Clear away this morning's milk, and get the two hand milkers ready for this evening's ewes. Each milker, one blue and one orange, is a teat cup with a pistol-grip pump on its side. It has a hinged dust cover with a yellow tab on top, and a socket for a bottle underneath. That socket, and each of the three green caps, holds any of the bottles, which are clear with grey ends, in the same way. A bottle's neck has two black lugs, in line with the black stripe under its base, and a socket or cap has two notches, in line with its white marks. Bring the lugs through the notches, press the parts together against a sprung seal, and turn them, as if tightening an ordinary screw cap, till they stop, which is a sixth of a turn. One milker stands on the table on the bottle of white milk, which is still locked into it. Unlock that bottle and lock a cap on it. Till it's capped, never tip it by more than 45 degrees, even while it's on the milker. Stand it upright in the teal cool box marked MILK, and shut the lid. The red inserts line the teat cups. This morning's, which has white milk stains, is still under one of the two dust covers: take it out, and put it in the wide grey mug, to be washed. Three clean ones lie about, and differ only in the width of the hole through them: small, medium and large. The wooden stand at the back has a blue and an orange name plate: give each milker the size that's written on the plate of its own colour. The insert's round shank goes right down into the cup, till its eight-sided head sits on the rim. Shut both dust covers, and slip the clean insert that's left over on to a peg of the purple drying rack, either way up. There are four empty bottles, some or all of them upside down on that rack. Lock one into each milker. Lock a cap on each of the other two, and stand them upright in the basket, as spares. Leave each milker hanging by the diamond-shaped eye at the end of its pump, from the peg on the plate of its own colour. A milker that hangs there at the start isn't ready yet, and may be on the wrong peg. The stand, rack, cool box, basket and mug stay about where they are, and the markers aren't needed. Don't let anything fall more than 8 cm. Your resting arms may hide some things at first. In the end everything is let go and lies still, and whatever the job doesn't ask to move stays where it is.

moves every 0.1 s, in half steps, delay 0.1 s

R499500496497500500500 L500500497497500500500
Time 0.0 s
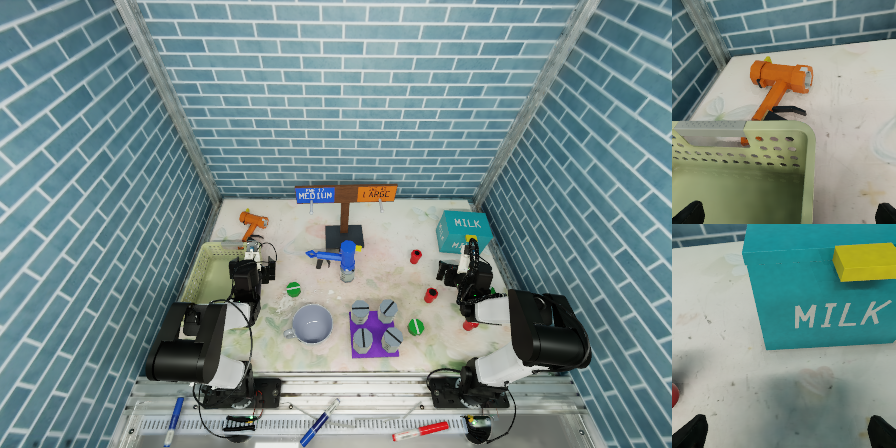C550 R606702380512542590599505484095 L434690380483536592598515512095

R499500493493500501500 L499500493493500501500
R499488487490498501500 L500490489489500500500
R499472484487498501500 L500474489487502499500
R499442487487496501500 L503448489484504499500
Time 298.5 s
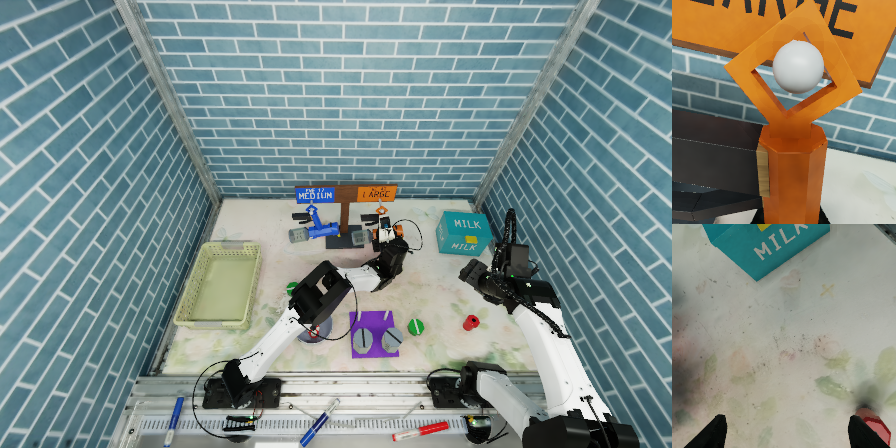C550 R602674351511578561578532446072 L545683412498502600597476502023

L500496514503498500490
L500500514
L501504510
L500506506
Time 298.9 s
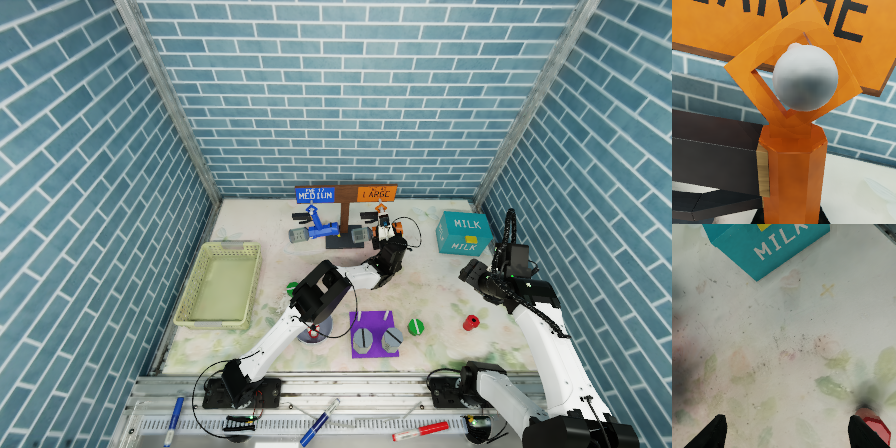C550 R602674351511578561578532446072 L545683414498501600597475502023

hold
hold
hold
hold
R494500500499484499500 L499502501
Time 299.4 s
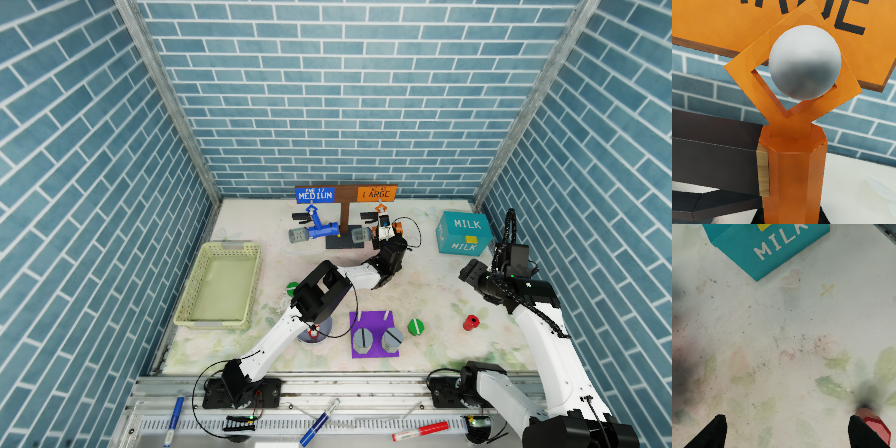C550 R602674351511578561578532446072 L545684414498501600597476502023

R489500500499466499500 L499504501
R503500497499460499500 L497504500500500503526
R514500494499458499500 L499504499500500503526
R533500490499466499500 L499504499499500501522
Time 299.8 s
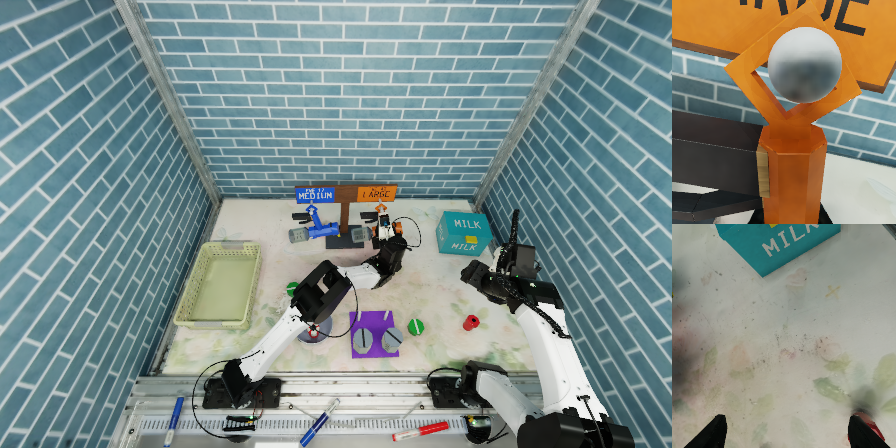C550 R603674351506578562583531453072 L545683415498500600597476502036

R540498489499474499500 L499508499
R535494490500484500500 L501510493
R528490494500490500500 L503508489499500501500
R513486499501492501500 L501508479
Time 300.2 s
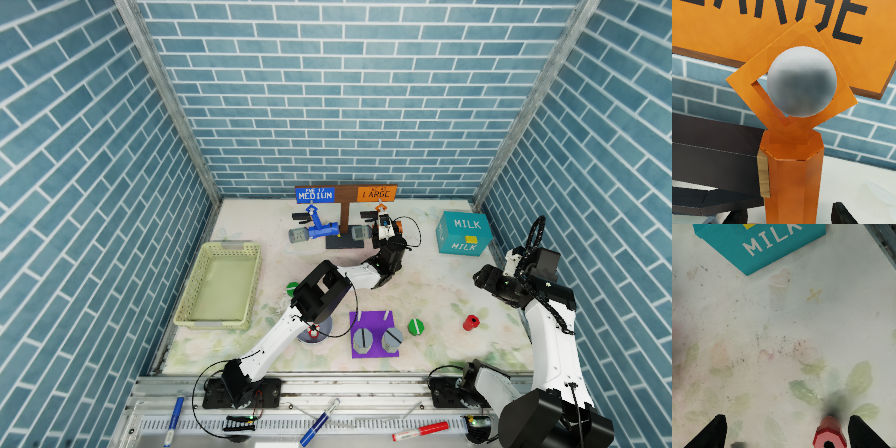C550 R612676348503579561585530457072 L545683415498500600597476502048

R504486501501492501500 L501506470499498499500
R496486501501492501500 L500512458496500501500
R494488503501494501500 L504512445493500501500
R494486503 L513510434489504506500
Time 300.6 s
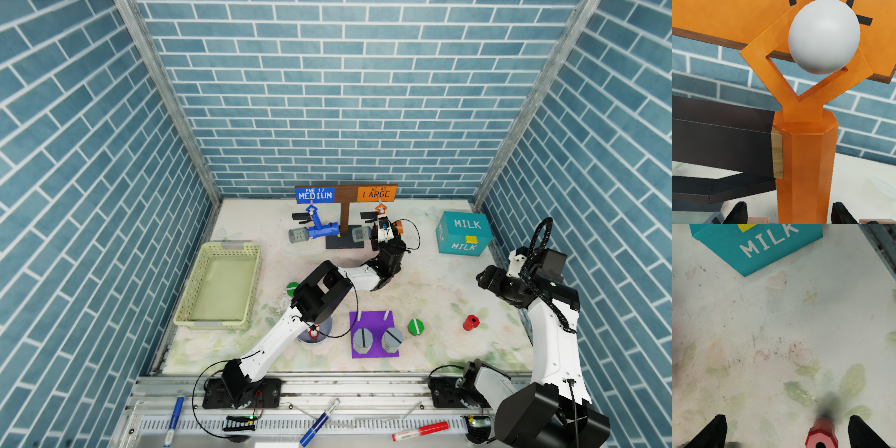C550 R613676348502579562586530458072 L544687413497501600597478503048

R497486503 L518496431487508504500
R497490503 L518496434482510507505
R497496500 L516504439476512510505
L514514441472514514507
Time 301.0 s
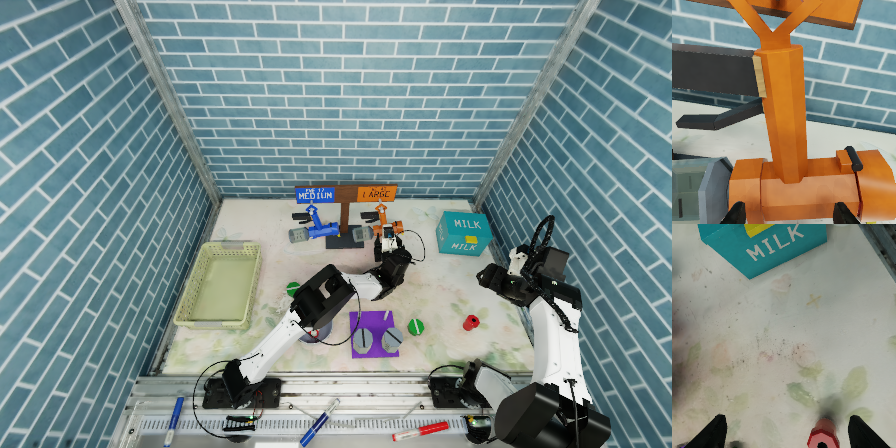C550 R613674349501578562586531460072 L548689404502507600598482500051

L513522439469516517500
L513526436467516518506
L514526432465518518500
L513524431465518518506
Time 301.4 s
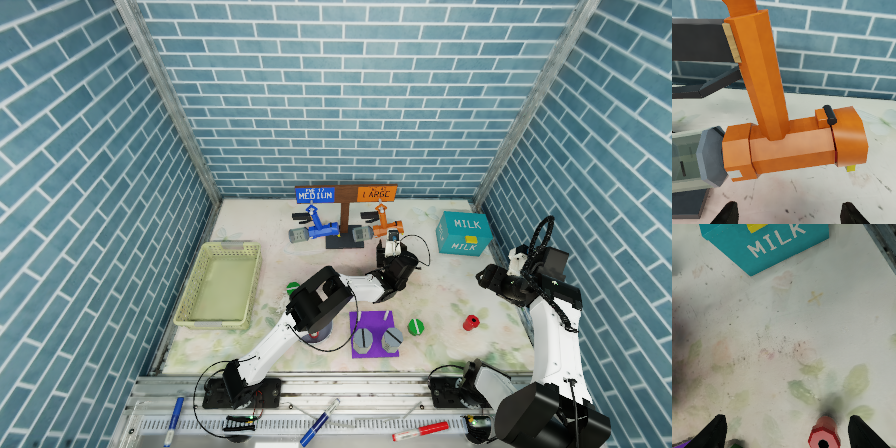C550 R612674348500579562586531460072 L551692397508520598599489494058

L510522431463518520500
L506520429463518520506
L506520429463518520500
L506514429465518518500
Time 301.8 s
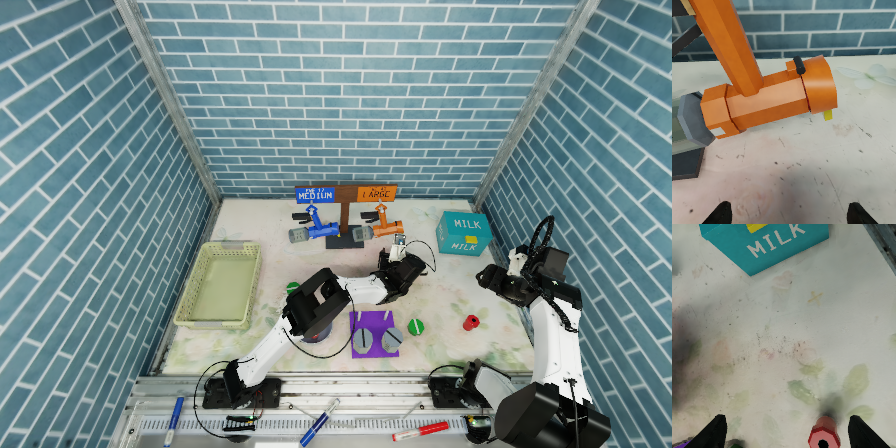C550 R612674348500579562586531460072 L554695390514536592599496486066

L507504428465518516500
L510494428466518514500
L511486429466516511500
L513482428467516510500
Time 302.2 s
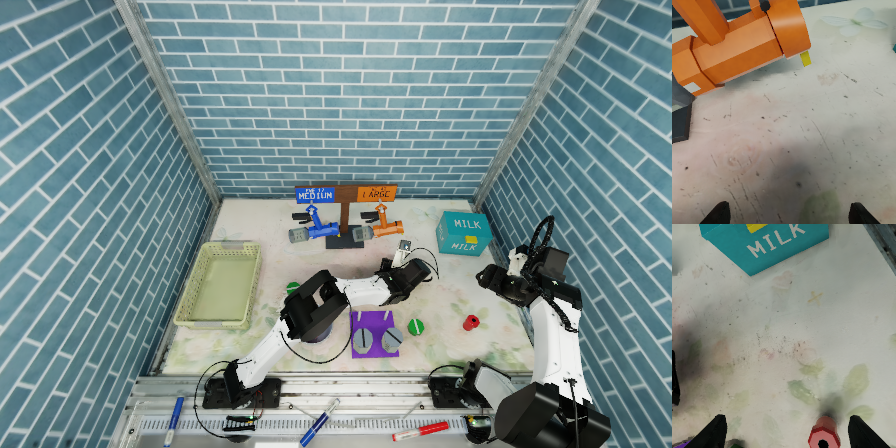C550 R612674348500579562586531460072 L556699382519551584597502477067

L508484426466516511500
L506486424466516514500
L503486421466516514500
L501486419466516514500
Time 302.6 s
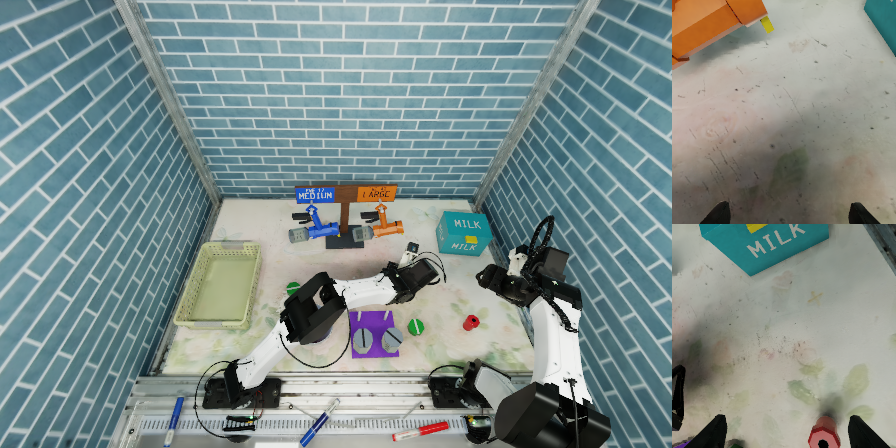C550 R612674348500579562586531460072 L560699374523564574595503468067

L500488418465516513500
L496488417465516516500
L496490417465516516500
L493496414465516516500
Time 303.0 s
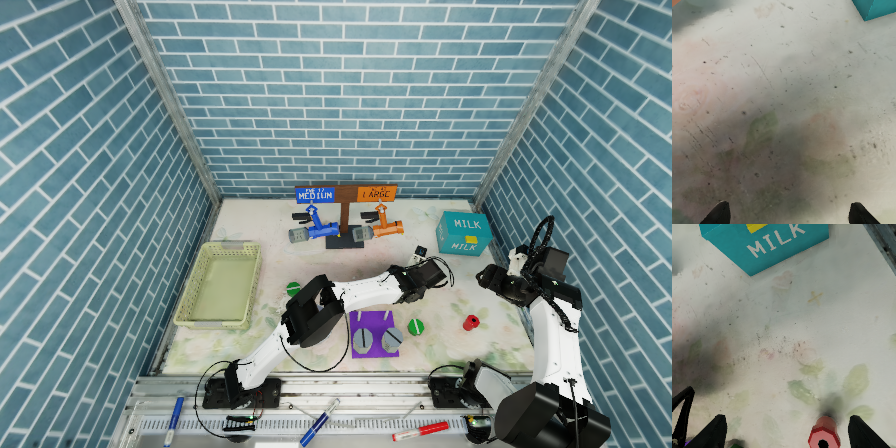C550 R612674348500579562586531460072 L564697366526575561591502459067

L491506409465516518500
L486516407462514521500
L486520407463514523500
L483532407463514525500
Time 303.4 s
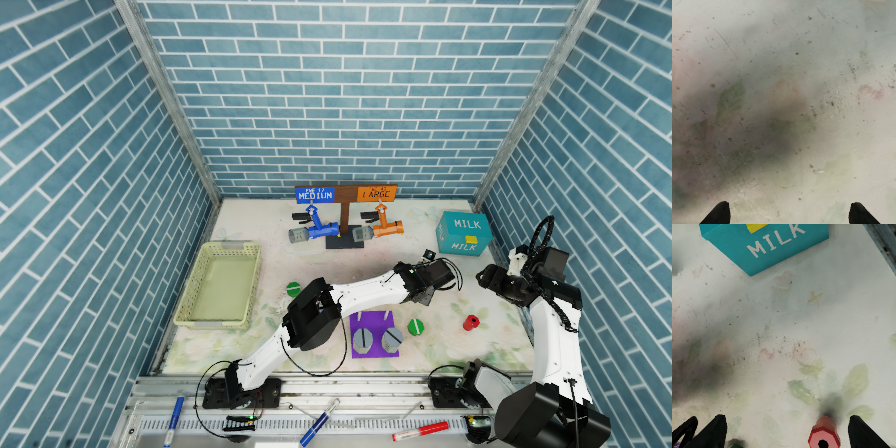C550 R612674348500579562586531460072 L567693356530582548587498450067

L477548404462514530500
L472558401460514534500
L469556401462514533500
L466546421469510528500
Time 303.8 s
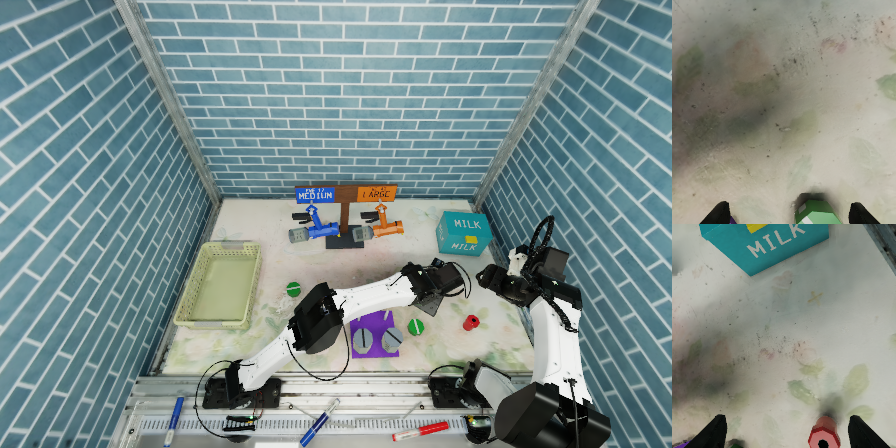C550 R612674348500579562586531460072 L569695346528590534582495443067

L466540429473508527500
L469536438477506525500
L470534442479506524500
L469536446482504524500
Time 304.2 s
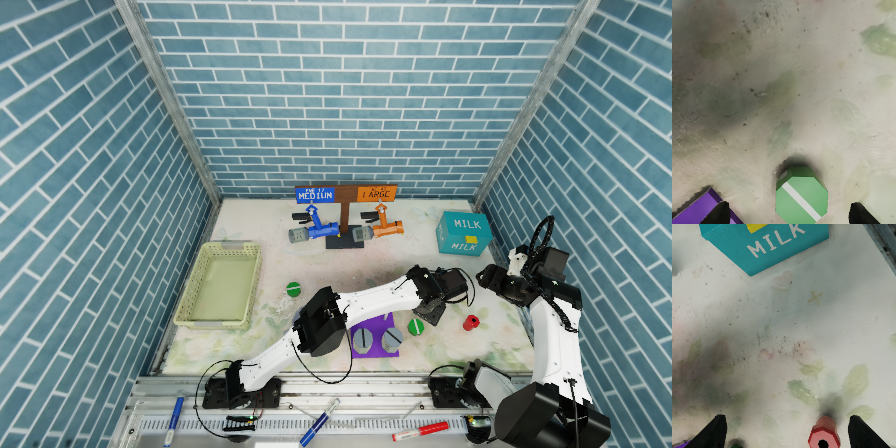C550 R612674348500579562586531460072 L569697339525594523580493440067

L467534451486504523500
L470532456487504521500
L472532458487502521500
L473532459487502521500
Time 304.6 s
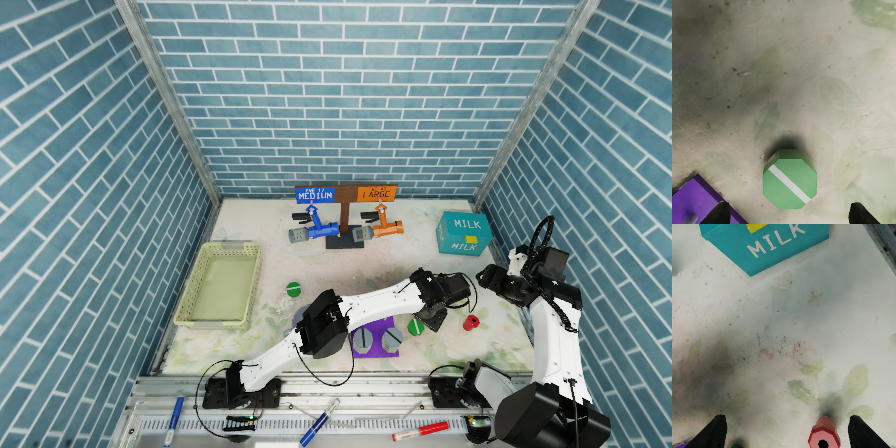C550 R612674348500579562586531460072 L569698334523596518578493438067

L473530465489502520500
L472530466490502518500
L473528467492502517500
L475526472493500518500
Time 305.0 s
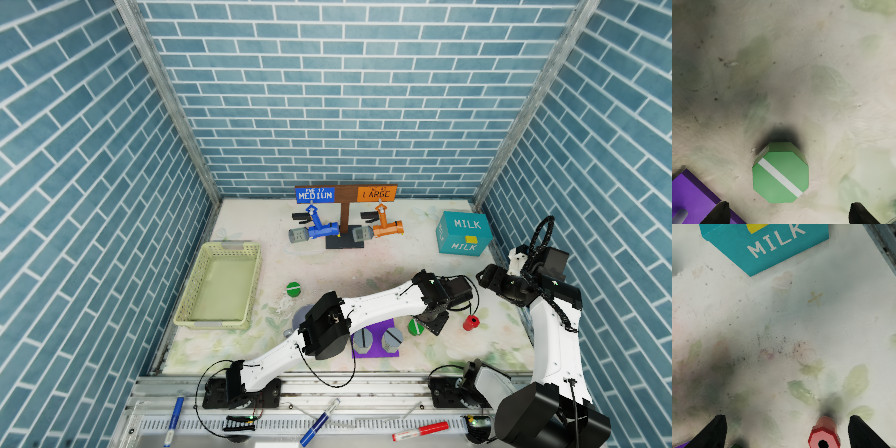C550 R613674348500579562586531460072 L569699332522596516577492437067

L473526473493500518500
L473526476494500517500
L469528477493500518500
L469526477494500517500
